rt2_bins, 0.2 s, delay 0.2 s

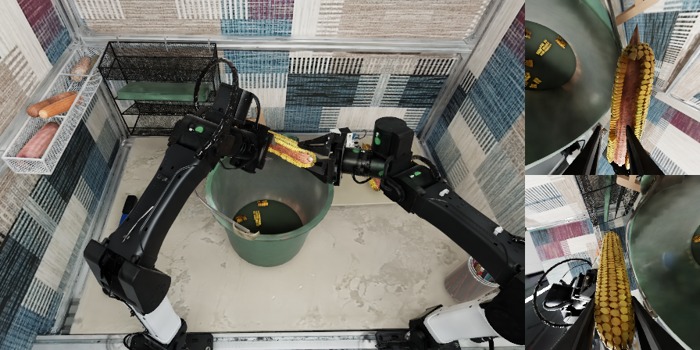R 329 -14 352, 34 93 -17, -24 -9 -97, 47. L 350 63 343, 47 -56 -69, 64 -32 70, 31. Camera -147 94 885, 62 -2 -79, -2 -100 1

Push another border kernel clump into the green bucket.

0 126 129 129 129 128 129 248 119 127 133 111 109 134 229
